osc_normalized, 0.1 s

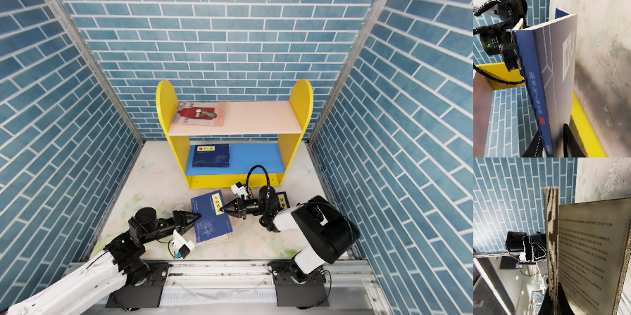R 198 -14 168, -9 99 -5, -3 -5 -100, 2. L 167 86 163, 40 -86 -31, -11 29 -95, 20. Camera -57 -58 801, 64 -1 -77, -1 -100 1

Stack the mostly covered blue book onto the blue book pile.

[0.000, 0.000, 0.000, 0.000, 0.000, 0.000, 1.00, 0.000, 0.000, -0.003, 0.000, 0.000, 0.000, 0.64]
